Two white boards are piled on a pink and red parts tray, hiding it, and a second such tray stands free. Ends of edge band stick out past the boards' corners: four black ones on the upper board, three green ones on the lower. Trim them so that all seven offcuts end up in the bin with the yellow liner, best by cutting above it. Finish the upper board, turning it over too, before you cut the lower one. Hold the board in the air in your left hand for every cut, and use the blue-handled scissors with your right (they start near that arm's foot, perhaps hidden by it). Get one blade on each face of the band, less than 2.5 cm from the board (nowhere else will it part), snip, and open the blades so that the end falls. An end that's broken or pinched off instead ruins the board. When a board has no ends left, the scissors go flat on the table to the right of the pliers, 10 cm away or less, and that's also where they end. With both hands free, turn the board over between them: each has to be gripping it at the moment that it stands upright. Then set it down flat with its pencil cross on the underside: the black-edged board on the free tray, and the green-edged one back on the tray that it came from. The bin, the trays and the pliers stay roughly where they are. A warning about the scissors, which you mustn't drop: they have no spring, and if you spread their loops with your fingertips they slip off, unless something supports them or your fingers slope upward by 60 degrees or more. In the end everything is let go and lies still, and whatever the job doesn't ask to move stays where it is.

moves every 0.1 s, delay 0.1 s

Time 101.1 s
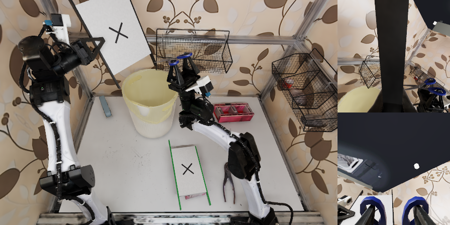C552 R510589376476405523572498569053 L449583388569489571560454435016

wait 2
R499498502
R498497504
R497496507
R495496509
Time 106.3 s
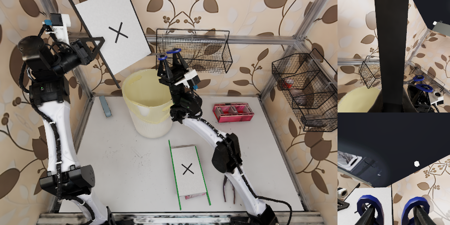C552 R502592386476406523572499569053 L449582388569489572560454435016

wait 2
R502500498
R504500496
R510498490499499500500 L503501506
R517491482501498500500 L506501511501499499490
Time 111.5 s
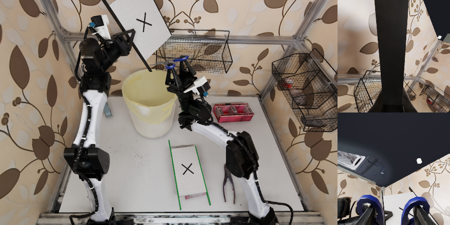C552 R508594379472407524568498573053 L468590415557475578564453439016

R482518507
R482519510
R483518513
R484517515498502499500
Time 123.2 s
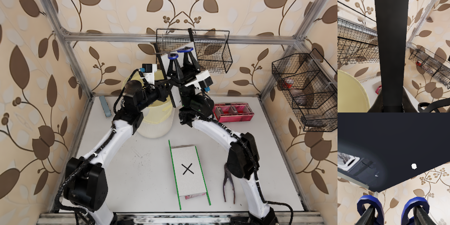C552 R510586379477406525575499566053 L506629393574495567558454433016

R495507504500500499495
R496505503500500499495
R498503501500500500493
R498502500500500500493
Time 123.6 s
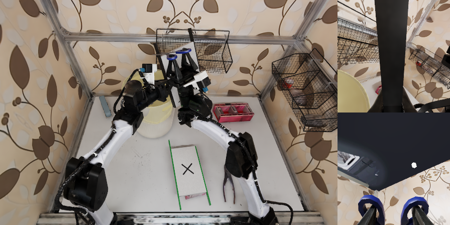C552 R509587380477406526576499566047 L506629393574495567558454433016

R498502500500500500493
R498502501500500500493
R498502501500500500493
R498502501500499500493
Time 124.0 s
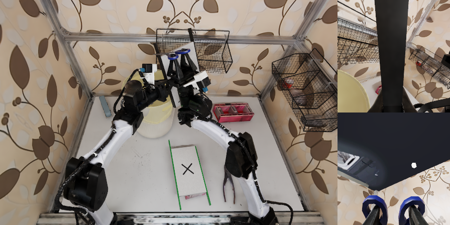C552 R509587380477406525576499565038 L506629393574495567558454433016

R499501500500499500493
R499501500500500500493
R499500500500500499493
R499500500500500499493
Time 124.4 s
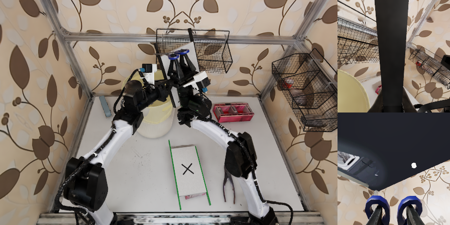C552 R509588380477406525576499565032 L506629393574496567558454433016

R499500500500500499495
R500500500500500499495
R500501501500500500509
hold
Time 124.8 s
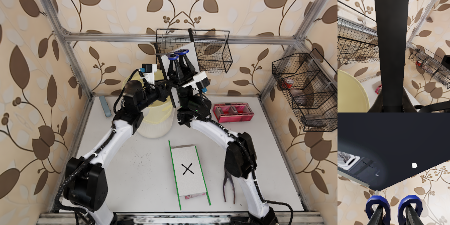C552 R509588379477406525575499566031 L506629392574496567558454433016

R500501501499500500514
hold
hold
R501501501499500500496
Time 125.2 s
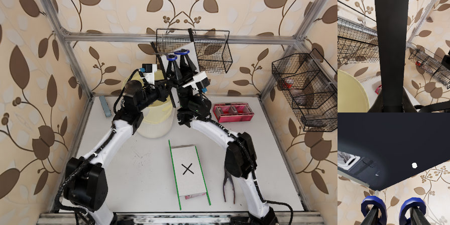C552 R509588379477406525575499566043 L506629392574496567558454433016

R500500501500500500504
hold
R500500500500500500511
R500500500500500500508
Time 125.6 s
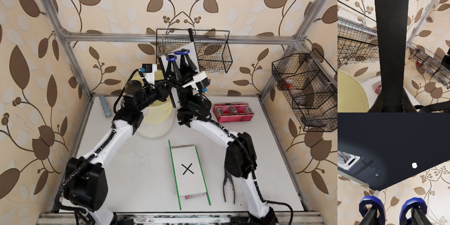C552 R509588379476406525575499566048 L506629392574496567558454433016

R500500500500500500505
hold
hold
hold
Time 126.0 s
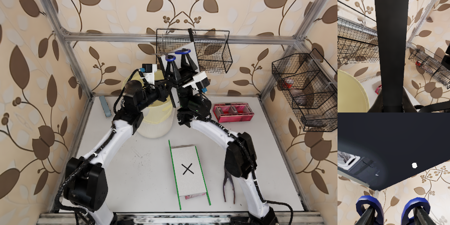C552 R508588380476406525575499566053 L506629392574496567558454433016

hold
R503498498
R505497495
R511492487 L496501496
R519482477 L492502491
R530467465503500503500 L482503481
R537456456506500505500 L473503469
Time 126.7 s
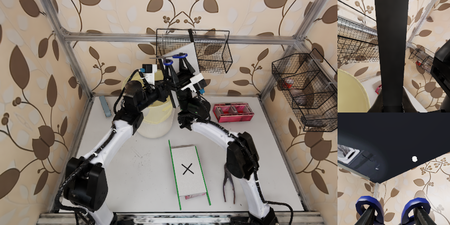C552 R507593381471409531575499566054 L506631392574496567558453433016

R534459461507500506500 L474495469
R529466467506500505500 L471484466505500498490
R523477474504500504500 L471481463505501498490
R520482477502500502500 L468488459504502499490
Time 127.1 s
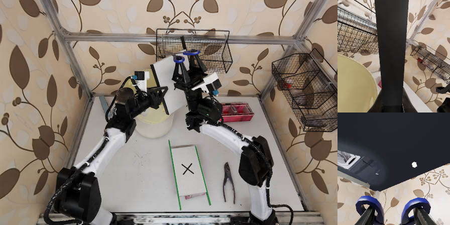C552 R515583372474407528575499566054 L498633385573498568559453435016

R519481479503500503500 L466490459502502499490
R519479479504500503500 L466493460
R517480481504500503500 L468496461
R514484484503500502500 L470499463498503499490
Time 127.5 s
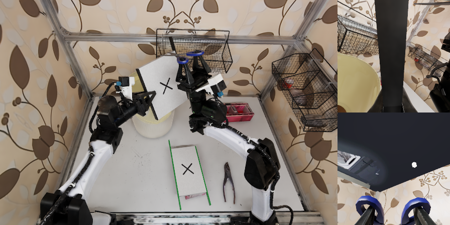C552 R517582369474408528575499566054 L486628375572494569560456433016

R512486487503500502500 L474503467496503499490
R511487488503500502500 L478507472495503499490
R511487488503500502500 L488511480493503499490
R510487489503500502500 L491513484492503499490
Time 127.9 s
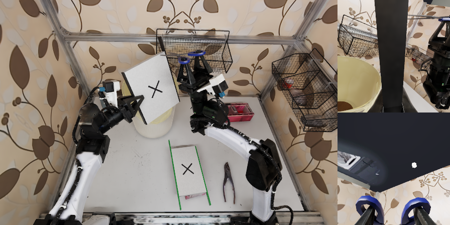C552 R518581368474408528575499566054 L477624366573491568559460430016

R509488490503500502500 L491514487491502499490
R509488491503500502500 L492515489491501499490
R504493496 L494514492491500498490
R499498501 L498514495492501498490
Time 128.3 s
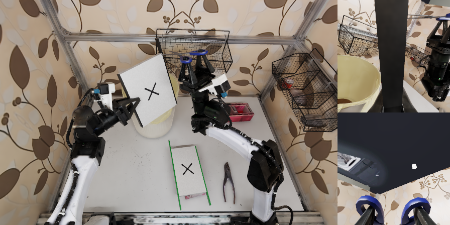C552 R519580367475407527575499566054 L475624363574491566558460429016

R497499504 L499515497492500498490
R497500504 L498516498492500498490
R494504508 L498515498492499498490
R490509511 L498512499493499498490
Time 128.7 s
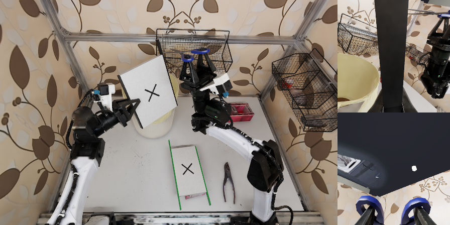C552 R520578366476406525575499566054 L475626362575492566557458430016

R489510513 L499507499495499499490
R490509512 L499503499
R493507508
R495505506
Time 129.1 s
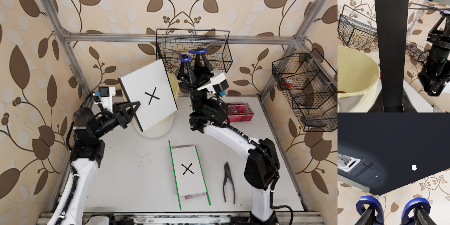C552 R518579368476406526575499566054 L475628361575495566557454432016

R496505505
R496505505
R496505505
R496505505
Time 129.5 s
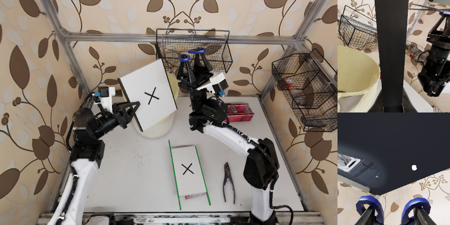C552 R518579368476406526575499566054 L474628361574495567557454432016

R497504503
hold
hold
R501498499
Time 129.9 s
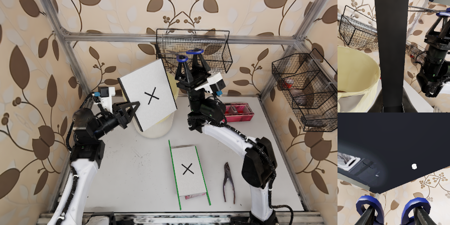C552 R517581370475407526575499566054 L474628361574495567558454433016

R501498499
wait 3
R499503500
R499505501
R499507502
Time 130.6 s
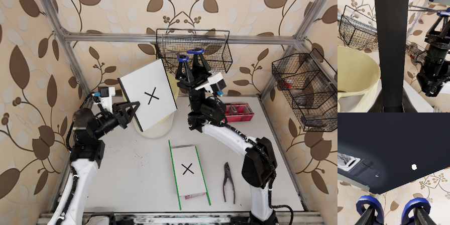C552 R517580369476406526575499566054 L474628361574495567558454433016

R498510503
R497513505
R497514506
R493515509
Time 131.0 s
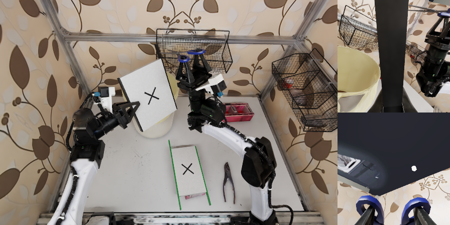C552 R518581369477406524576499566054 L474628361574495567558454433016

R490515512
R486516516
R486512516
R489508512
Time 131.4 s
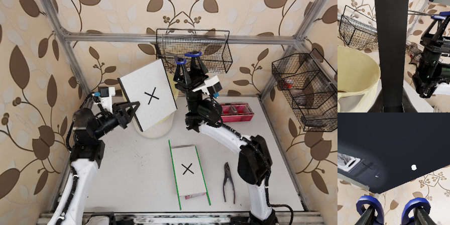C552 R515585373477406525576499565054 L474628361574495567558454433016

R491507509
R492507508
R492508508
R492509508
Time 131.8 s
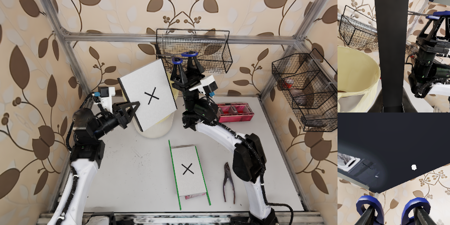C552 R513586375477406524576499565054 L474628361574495567558454433016

R492509507
R493509506
R495506504499499500495
R496504503499499500495
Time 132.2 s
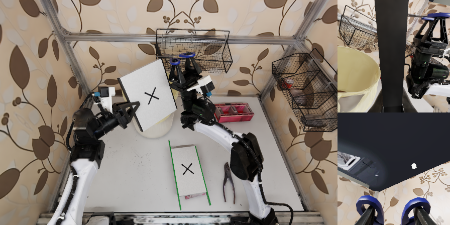C552 R512589377477406525576499565052 L474628361574495567558454433016

R497502502499499500493
R497502501499499500493
R497502501499499500493
R497502501
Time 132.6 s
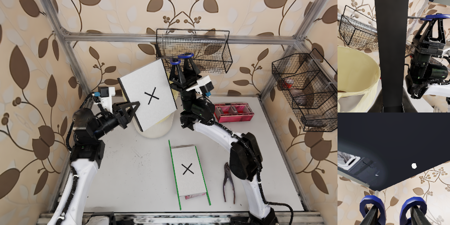C552 R512589377477406525576499565043 L474628361574495567558454433016

R497502501
R498502501
R499502501
hold
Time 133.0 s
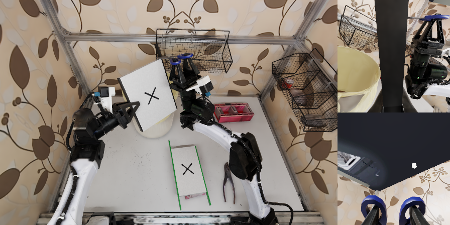C552 R511589377476406525575499566041 L474628361574495567558454432016

R500501501500500500495
R500501501500500500495
R500501501500501500493
R499501501500501500493
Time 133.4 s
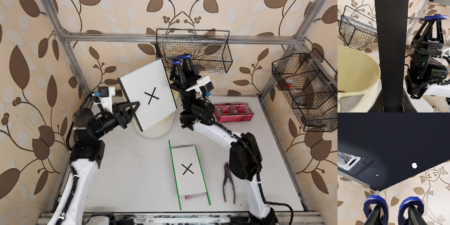C552 R511589377476406525575499566037 L474628361574495567558454432016

R499501501500501499495
R500500501500501500493
R500500501499501499495
R500500501499501499495
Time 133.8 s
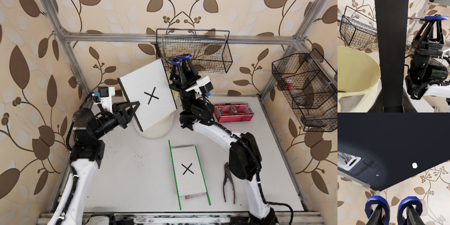C552 R511589377476406525574499567033 L474628362574495567558454433016

R500500501499501500507
hold
hold
hold
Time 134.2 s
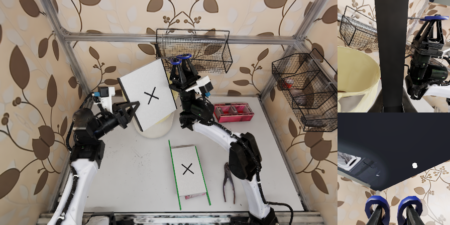C552 R511589377476406525574499567032 L474628362574495567558454433016

hold
R501500501499501500514
hold
R500500500500500500496
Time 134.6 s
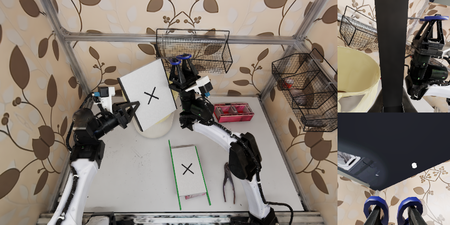C552 R511590377477406526576499565045 L474628362574495567558454433016

R501499498501499500493
R501498496501499500494
R501498496
R501498496
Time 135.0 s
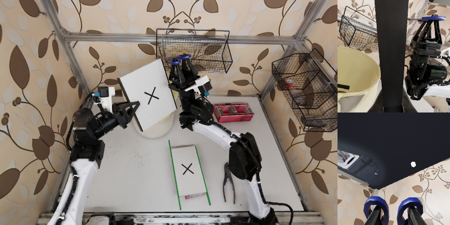C552 R510590378476407527576500565036 L474627361574495567558454432016

R502495495
R502495495
R502495495
R502496496502499500504
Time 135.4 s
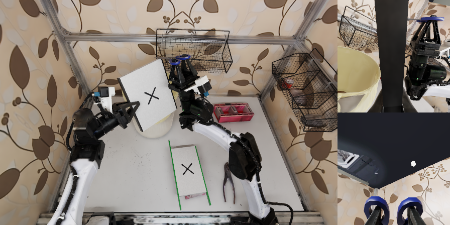C552 R510591378476407528576500565035 L474627361574495567558454432016

R502496496
R502496497
R501496497
R502496497
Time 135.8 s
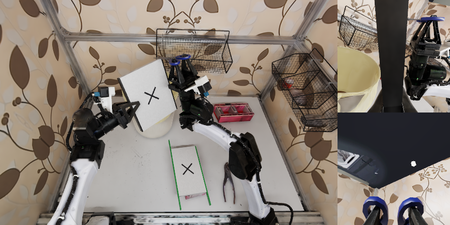C552 R510591378476407527576499565038 L474627361574495567558454432016

R502497498
R501497498501499501508
R500499499500499501508
R500500501500500501505
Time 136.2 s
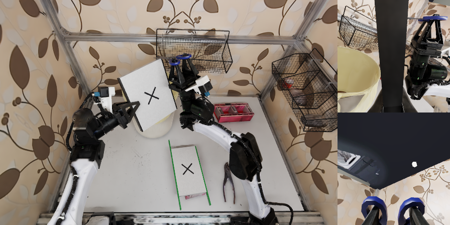C552 R510590377475407526575498566045 L474627361574495567558454432016

hold
hold
hold
R501500501500501501509
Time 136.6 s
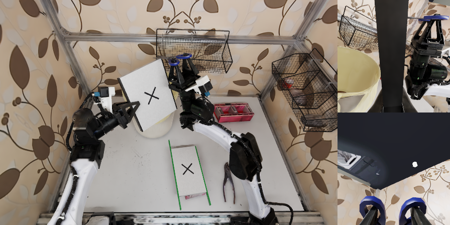C552 R510590377475407526575498566045 L474627361574495567558454432016

R500501501500501500509
R500502502499501500506
R500503502
R499503502
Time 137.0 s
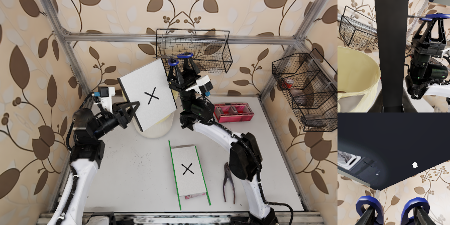C552 R511589377476406525575498566053 L474627361574495567558454432016

R500503502
R500503502
R499503502
R499503501
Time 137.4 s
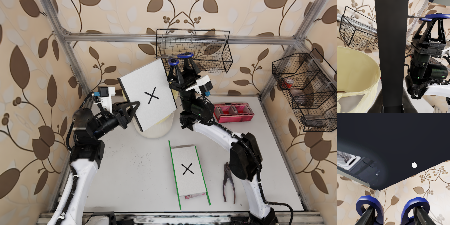C552 R511589377476406526575499566053 L474627361574495567558454432016

R498503501
R499502502
R499502502
R499502501
R498502501
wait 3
R502499498500500500495
R503498496500500500495
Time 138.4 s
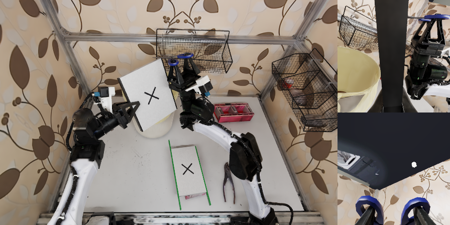C552 R511590377476407526575499566052 L474627361574495567558454432016

R508495491500500500491
R513488486501500501491
R516483483503500502491
R517480481504499503491
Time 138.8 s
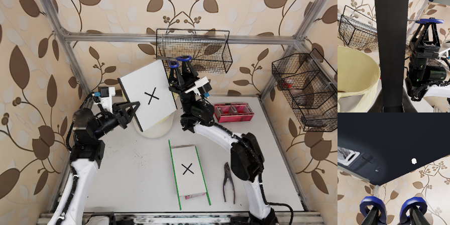C552 R511592378473408529575499566041 L474628361574495567557454432016

R500500500500500500491
R500500500500500500491
R499501502500500500494
hold
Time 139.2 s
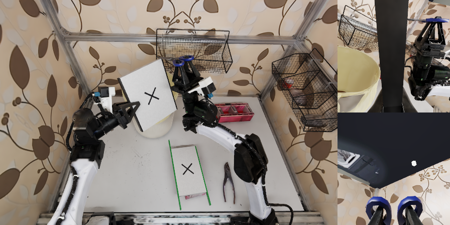C552 R513590375475407528575499566029 L474628361574495567557454432016

R499501501
R507492491501500501495
R516484481502499502495
R516484482502499502491
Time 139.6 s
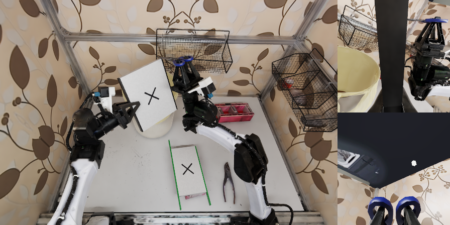C552 R512591375474408529575499566024 L474628361574495567557454432016

R516480482504499503491
R512483486504499503495
R507491492503499502495
R505493494502499501495
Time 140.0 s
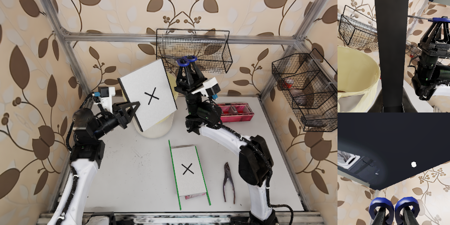C552 R515588372475407528575499566022 L474628361574495567557454432016

R505493494502499501506
R505493494
R505494495
R504495495
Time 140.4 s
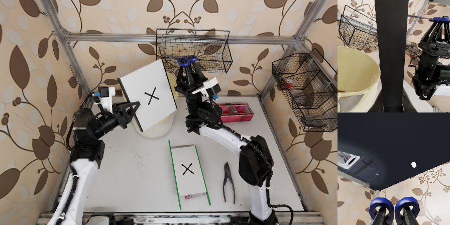C552 R516587371476407527575499566022 L474628361574495567557454432016

R502497497
hold
R498502502
R498503502
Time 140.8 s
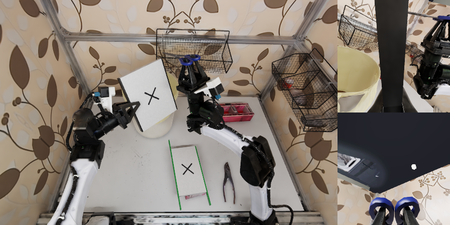C552 R517585370477406525575499566022 L474628361574495567557454432016

R498503502
R498502502
R499501502
hold
R513497505495504496500
R527493509490507493500
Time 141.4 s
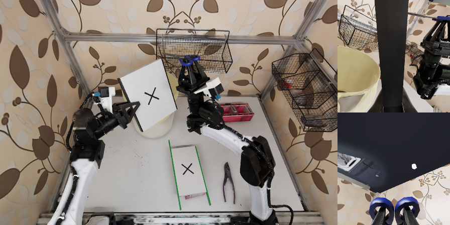C552 R517586371475407526575499566022 L474628361574495567557454432016

R533489509490508492500
R539486505489509493500
R538494504487509492500
R528505508486508491500
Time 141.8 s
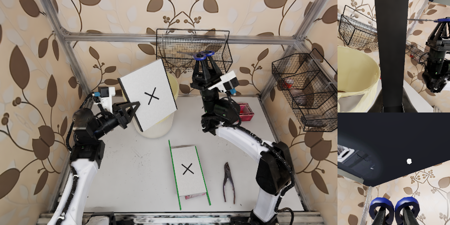C552 R529582372471412537580499559022 L474628361574495567557454432016

R529511509485509491500
R530517509484509490500
R529519507484509491500
R531521503484509492500
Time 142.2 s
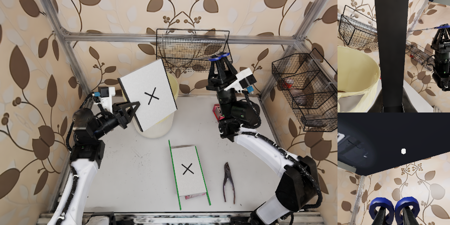C552 R541585373468421552585499552022 L474628361574495567557454432016

R530524500484509492500
R529527501485509492500
R528531505484509492500
R526536507483509492500
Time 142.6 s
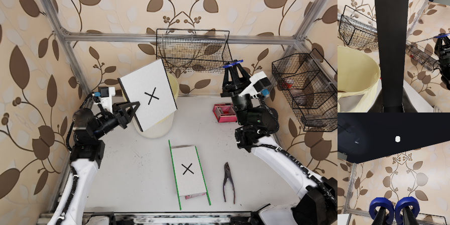C552 R552590371467432566589500545022 L474628361574495567557454432016

R521537508483508492500
R520540509483508493500 L503500498500502500490
R519541509483508493500 L507500495500504501490
R518539509484507493500 L510501493499505501490
